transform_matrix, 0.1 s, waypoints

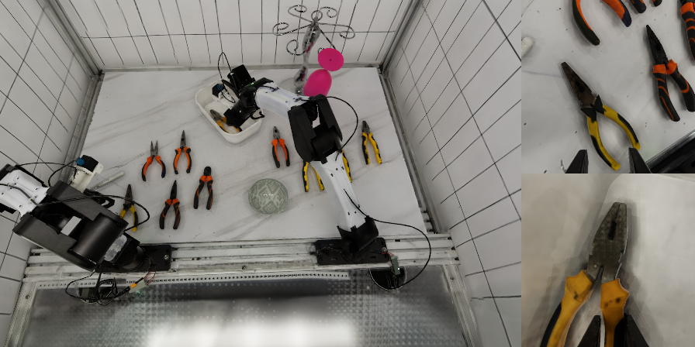R 466 42 24, 23 45 -86, 79 -60 -10, 16. L 135 369 112, 35 -40 -85, -40 -88 25, 28. Camera -183 -34 845, 47 -2 -88, -4 -100 1
right matrix: 0.566 0.791 0.230 0.466 0.660 -0.603 0.449 0.042 0.494 -0.102 -0.863 0.024; gripper: 0.016
left matrix: 0.847 -0.398 0.353 0.135 -0.250 -0.883 -0.398 0.369 0.470 0.249 -0.847 0.112; gripper: 0.028

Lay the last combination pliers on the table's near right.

right matrix: 0.569 0.790 0.228 0.464 0.661 -0.604 0.445 0.042 0.489 -0.103 -0.866 0.025; gripper: 0.000
left matrix: 0.845 -0.405 0.349 0.135 -0.255 -0.879 -0.403 0.369 0.470 0.251 -0.846 0.112; gripper: 0.029
